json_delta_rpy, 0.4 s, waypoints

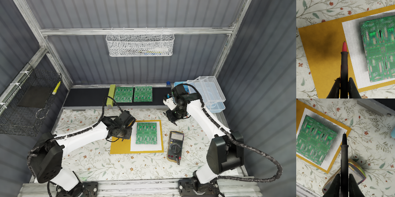R 320 -191 167, 20 24 -95, 46 -88 -12, 12. L 274 75 95, 36 -10 -93, -24 -97 1, 12. Camera -118 -56 891, 63 -1 -78, -3 -100 -1

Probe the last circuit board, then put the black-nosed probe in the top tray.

{"right": {"position": {"x": 93.5, "y": -98.3, "z": 45.0}, "rotation": {"roll": 4.3, "pitch": -23.4, "yaw": -12.1}, "grip": 0.00}, "left": {"position": {"x": 28.2, "y": 34.5, "z": -18.2}, "rotation": {"roll": -6.9, "pitch": -20.2, "yaw": 31.3}, "grip": 0.00}}
